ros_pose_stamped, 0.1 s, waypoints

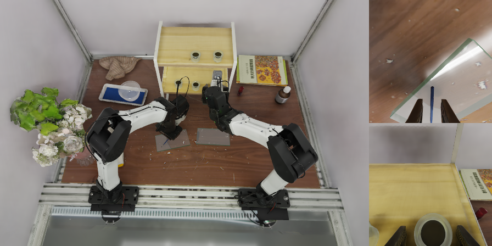R 424 -107 181, 94 -2 -35, -2 -100 0, 59. L 262 86 26, -1 1 -100, -61 -80 -1, 23. Camera -146 -8 949, 46 3 -89, 2 -100 -2
right_pose: {position: {x: 0.4244, y: -0.1067, z: 0.1808}, orientation: {x: 0.822, y: -0.007, z: 0.569, w: 0.006}}
right_gripper: {position: 0.0591}
left_pose: {position: {x: 0.2621, y: 0.0855, z: 0.0261}, orientation: {x: -0.948, y: 0.319, z: 0.005, w: 0.006}}
left_gripper: {position: 0.0229}

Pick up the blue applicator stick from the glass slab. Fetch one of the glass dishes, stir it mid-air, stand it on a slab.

right_pose: {position: {x: 0.4246, y: -0.1074, z: 0.1795}, orientation: {x: 0.821, y: -0.006, z: 0.571, w: 0.011}}
right_gripper: {position: 0.0580}
left_pose: {position: {x: 0.2616, y: 0.0877, z: 0.0225}, orientation: {x: -0.950, y: 0.311, z: 0.003, w: 0.007}}
left_gripper: {position: 0.0227}
